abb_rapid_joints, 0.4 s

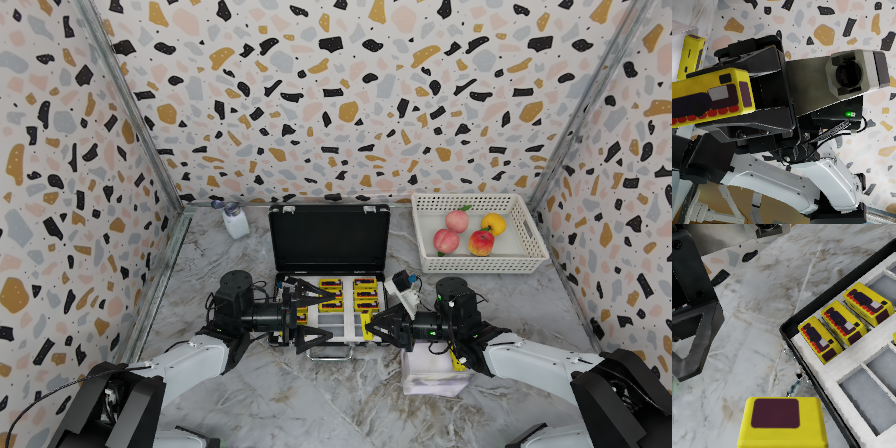R joints 28 81 31 23 -47 13, 249 -29 148, 19 93 -31, 80 -33 -50, 24. L joints -17 77 28 36 68 -98, 237 66 202, 7 -99 -8, 35 -5 94, 94. Camera -126 47 873, 67 0 -74, 1 -100 0
T_ROB_R: MoveAbsJ [28.3,80.6,30.8,23.3,-46.9,12.9], vmax, fine, tool0;
T_ROB_R: g_MoveTo 24.2;
T_ROB_L: MoveAbsJ [-17.4,77.1,28.0,35.7,68.4,-98.0], vmax, fine, tool0;
T_ROB_L: g_MoveTo 93.8;

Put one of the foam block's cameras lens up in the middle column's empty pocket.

T_ROB_R: MoveAbsJ [28.4,91.6,30.1,62.2,-57.0,22.0], vmax, fine, tool0;
T_ROB_R: g_MoveTo 14.0;
T_ROB_L: MoveAbsJ [-20.1,78.1,28.5,38.3,63.9,-100.6], vmax, fine, tool0;
T_ROB_L: g_MoveTo 94.2;
